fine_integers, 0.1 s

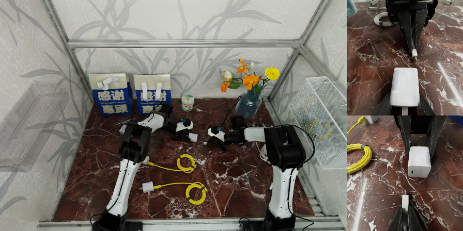R 405 -110 13, 10 85 -53, 99 -12 -2, 8. L 443 -6 21, -16 -86 -48, -98 18 0, 35. Camera -111 84 875, 63 -1 -77, 0 -100 1
40463,-11004,1298,-17215,-15044,-9427,825,44278,-577,2126,13946,-16805,8335,3499

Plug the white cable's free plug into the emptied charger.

40210,-10964,2440,-18156,-13915,-9429,0,44290,-589,2122,13955,-16805,8324,0
